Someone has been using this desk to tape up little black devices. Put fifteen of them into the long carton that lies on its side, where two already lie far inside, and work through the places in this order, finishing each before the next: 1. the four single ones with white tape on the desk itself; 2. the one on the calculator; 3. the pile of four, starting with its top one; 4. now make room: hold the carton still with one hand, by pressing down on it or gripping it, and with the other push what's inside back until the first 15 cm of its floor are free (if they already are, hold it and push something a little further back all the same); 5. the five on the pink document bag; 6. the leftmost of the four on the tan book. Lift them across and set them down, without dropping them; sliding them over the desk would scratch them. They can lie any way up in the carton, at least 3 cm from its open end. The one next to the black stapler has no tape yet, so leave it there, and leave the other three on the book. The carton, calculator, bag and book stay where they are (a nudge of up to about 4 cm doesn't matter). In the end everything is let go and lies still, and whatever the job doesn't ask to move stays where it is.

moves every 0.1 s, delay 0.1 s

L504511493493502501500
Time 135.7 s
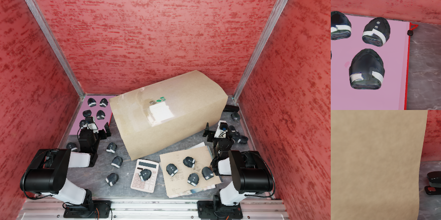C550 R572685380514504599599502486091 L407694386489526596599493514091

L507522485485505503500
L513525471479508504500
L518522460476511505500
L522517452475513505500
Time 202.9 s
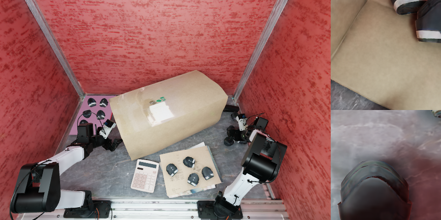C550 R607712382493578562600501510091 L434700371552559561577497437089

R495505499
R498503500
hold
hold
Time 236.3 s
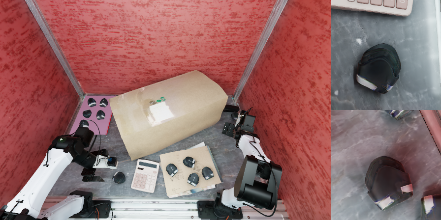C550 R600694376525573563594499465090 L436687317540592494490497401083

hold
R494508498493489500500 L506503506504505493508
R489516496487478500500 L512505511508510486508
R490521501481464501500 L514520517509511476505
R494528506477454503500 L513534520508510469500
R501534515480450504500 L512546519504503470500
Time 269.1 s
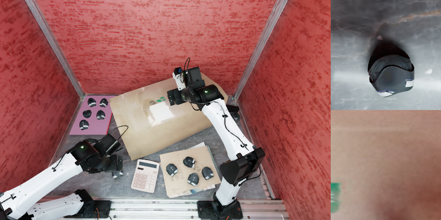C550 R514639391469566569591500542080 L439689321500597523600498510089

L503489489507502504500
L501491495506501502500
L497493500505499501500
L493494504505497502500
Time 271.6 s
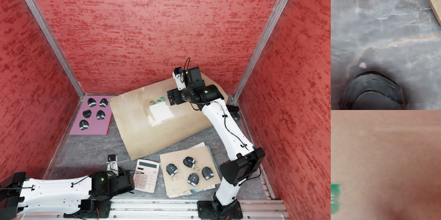C550 R514639392469565569591500542080 L443710322495577563599497511089

L501521515502501499500
L495519509500500502500
L490518504499498504500
L491513502499499504500
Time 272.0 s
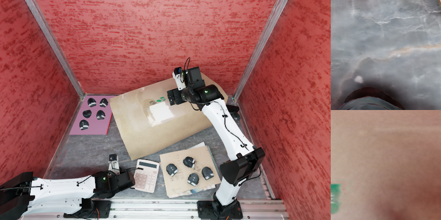C550 R514639392469565569591500542080 L442715326494577564599497513089

L493510500499499503500
L494506500
L495505501
L494505500
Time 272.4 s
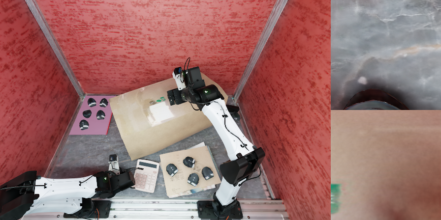C550 R514639392469565569591500542080 L441716326493577564599498513089

L494505500
L495505500
L496503500
L499501500
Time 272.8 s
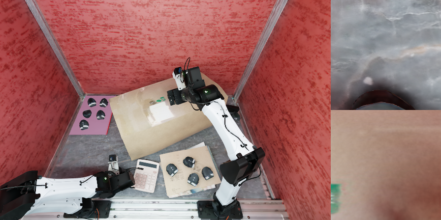C550 R514639392469565569591500542080 L440717326491577563599500514089

hold
hold
L500500500500500500460
L500500500500500500460
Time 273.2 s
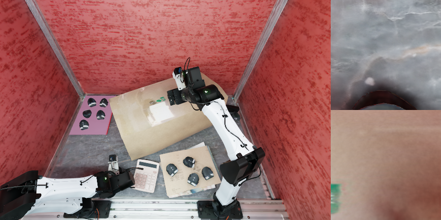C550 R514639392469565569591500542080 L440717326491577563599500514072

L500500500500500500460
L500500500500500500460
L500500500500500500460
L500500500500500500460
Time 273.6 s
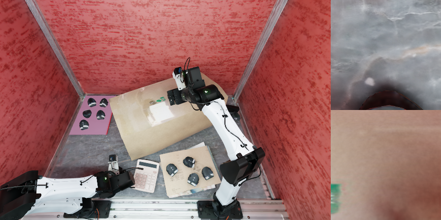C550 R514639392469565569591500542080 L440717326491577563599500514055

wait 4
L495497498499500502490
L491493497498500504490
L491488496498499504490
L493482496499498503490
L503476498498502500490
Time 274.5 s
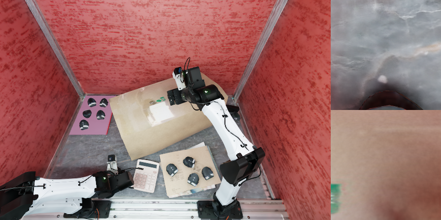C550 R514639392469565569591500542080 L437716325488578562599505514055

L509472499496505497490
L516467517499507488490
L521465534502507480490
L514469546506507481490
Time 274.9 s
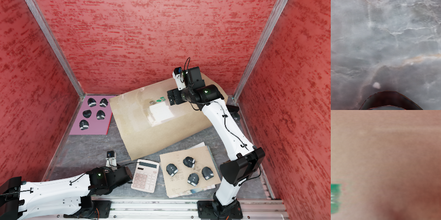C550 R514639392469565569591500542080 L438708329494579561599496515055

L513472551510509483490
L512476551512513488490
L511479549513516491490
L512483547514519494490
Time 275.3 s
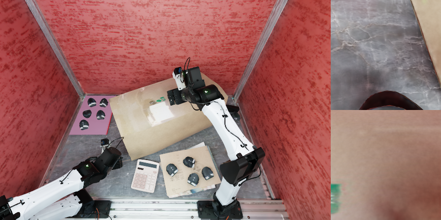C550 R514639392469565569591500542080 L435703344503575567598484514055

L513484547515520497490
L516483548517522499490
L517480550518523500490
L519477554521526501490
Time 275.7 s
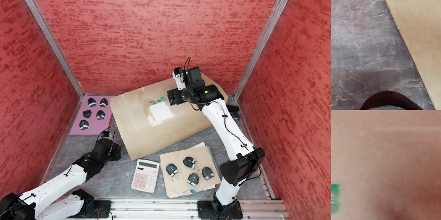C550 R514639392469565569591500542080 L434704356510570570599486500055

L521474558524528503490
L525476566525529505490
L528476573526530506490
L529483573520524505490
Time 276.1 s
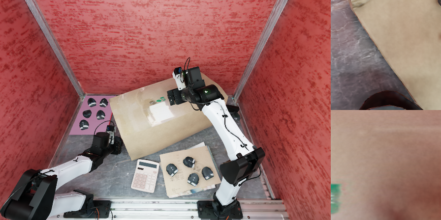C550 R514639392469565569591500542080 L435709370520567571598494479055

L527490567515517504490
L530494554508509501490
L531499544502503499490
L535491539505502497490
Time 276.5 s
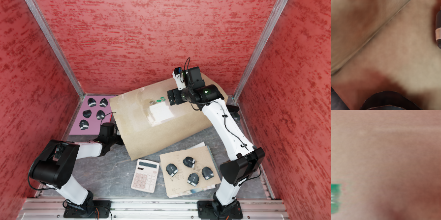C550 R514639392469565569591500542080 L440714386523567571595500469055

L539484537508502496490
L534487529507502496490
L530492524504502496490
L527497518501503497490
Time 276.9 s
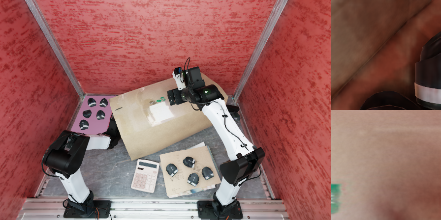C550 R514639392469565569591500542080 L448714394523566572595502468055

L527503512497504498490
L526502511497505497490
L526500510498505497490
L523500506499505496490
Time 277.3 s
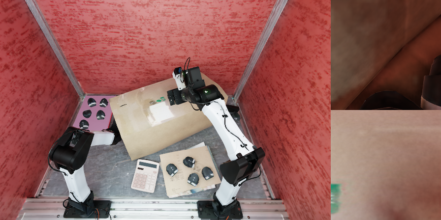C550 R514639392469565569591500542080 L451714399522567571595503468055

L521500502499505496490
L519499500499505496490
L519499500499505496490
L519499500500505496490
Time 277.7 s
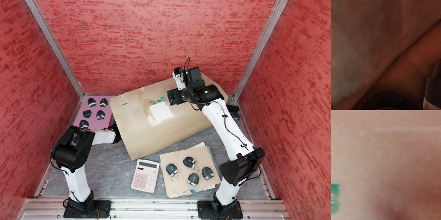C550 R514639392469565569591500542080 L452714399522567571595503468055

L519499500500505496490
L517499500500504496514
L514500499500504496512
L509501499500503497511
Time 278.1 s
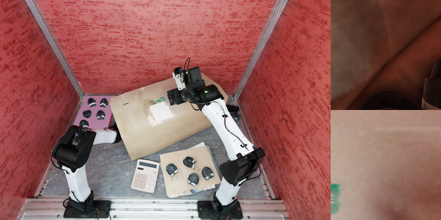C550 R514639392469565569591500542080 L455713400525566571594501466066

L505503497
L499504498
L497504498
L497504498
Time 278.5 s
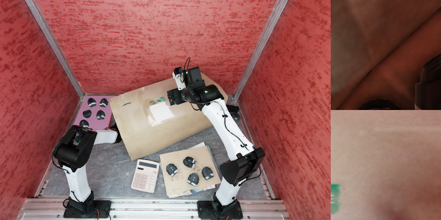C550 R514639392469565569591500542080 L457713400528565571593499464066

L497504498
L497503498
L497503498
L497503498
L497503498
L497503498
L497503498
L497503498
L497503498
L497503498
L497503498
L498503498
R499501503501500501460 L498497498502499499500
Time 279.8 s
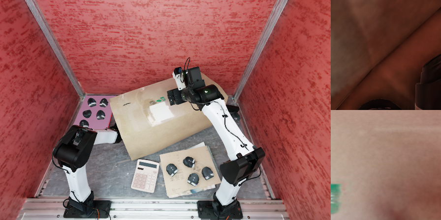C550 R514639392469565569591500542071 L457713400528565571593499464066

R498501506503500502460 L498490497506499498500
R498507506503500502460 L497487490508500498500
R499511504503500501460 L495485484508502498500
R500509502504500502467 L490482477507504499500
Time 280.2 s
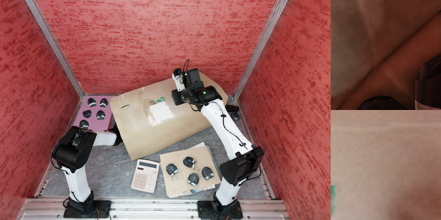C550 R514645393469567568591500541005 L456711396530558575593498464066

R500505500505500502490 L486482473505507500500
R500502500505500502500 L482486460502515502500
R500502500505500502500 L478492450499522504500
R499502500504500502500 L476492443499528505500
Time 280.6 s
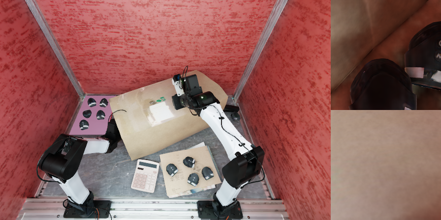C550 R514649393469565569591500541000 L449706385540556573588498453066

R499505500503500502500 L479490441499533504500
R500511498500500500500 L486487447501533501500
R501516496497500499500 L492479456505533498500
R501516496496500498500 L498468467510530494460
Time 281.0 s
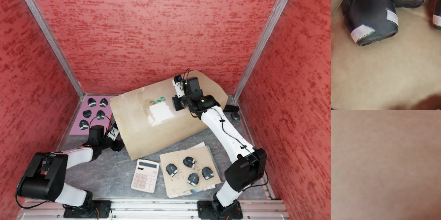C550 R514649393468563571591500542000 L440708368554562557575494435066

R501516496495500498500 L499460474514528492460
R501516496495500498500 L499458476516525489472
R501516496495500498500 L498457478517523487494
R501516496495500498500 L493461491516515491500
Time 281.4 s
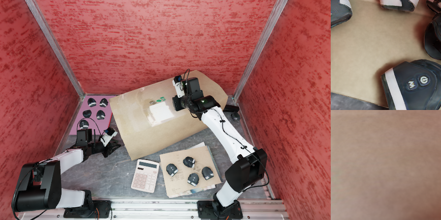C550 R514649393468562571591500542000 L437703359571554545559489420022

R501516496495500498500 L490464503516507495500
R501516496495500498500 L493467511515504498500
R501516496495500498500 L495470514515502500500
R501515496495500498500 L498471515514502501500
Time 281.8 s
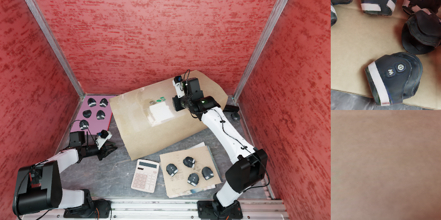C550 R514649393467562572591500542000 L436701356576549543555487417022

R501515496494500498500 L497472516513501501500
R501515496494500498500 L497473516513501501500
R501514497495500498500 L497473516513501501500
R501513497495500498500 L497476514512501501500
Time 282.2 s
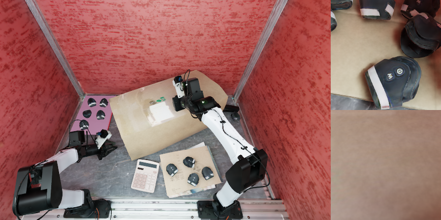C550 R514649393467561572591500542000 L436698357577547544554490416022

R501513498495501498500 L498485509508500501500
R501513498495501498500 L498493505504500501500
R501513498495500498500 L499499502
R502513498495500498500
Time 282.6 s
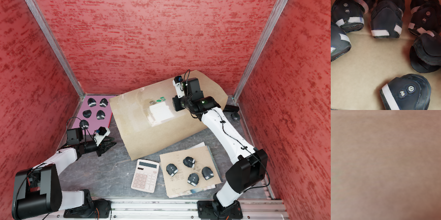C550 R514649393467561572591500541000 L435694359577544547554497416022

R501513498495500498500
R501513497496500498500
R501513497496500498500
R502513498496500498500
R502513498495500498500
R501513498495500498500 L501498504502497497513
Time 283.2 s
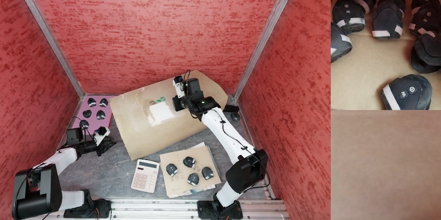C550 R514649393467561572591500541000 L435694359576544547554497416022

R501513497495500497500 L502496509504495494513
R501513497495500497500 L505504504503491491508
R501513497495500498500 L508514496501490490500
R501513498495500498500 L510521490500489491500
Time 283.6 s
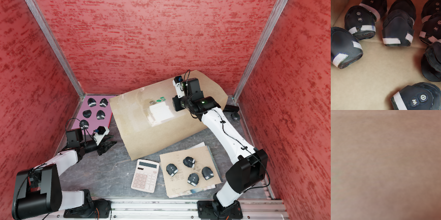C550 R514649393467561572591500541000 L436697359575537554560495420034

R501513498495500498500 L510519490501489494500
R501513498495500498500 L507516493504488498500
R501513498495500498500 L504516494505487501500
R501513498495500497500 L501516494506486504500
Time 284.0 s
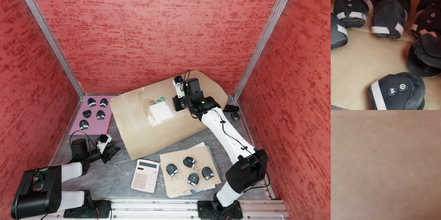C550 R514649393467561572591500541000 L439704354572535560566494425034

R501513497495500497500 L498515494506485506500
R501512497495500497500 L500520495502488508500
R502513498495500498500 L504526496497491509500
R502513498495500498500 L508526498494496507500
